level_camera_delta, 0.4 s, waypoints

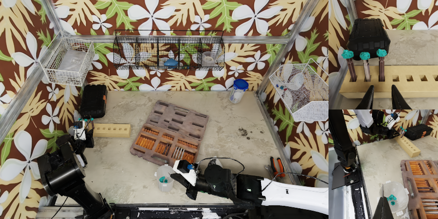R 33 657 217, -85 41 33, 36 1 93, 2. L -392 800 498, 4 33 94, 100 -1 -3, 25. Camera 885, 0 78 63, 100 0 0

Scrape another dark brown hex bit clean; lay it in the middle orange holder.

R500500500500500500498 L498509539487499501501
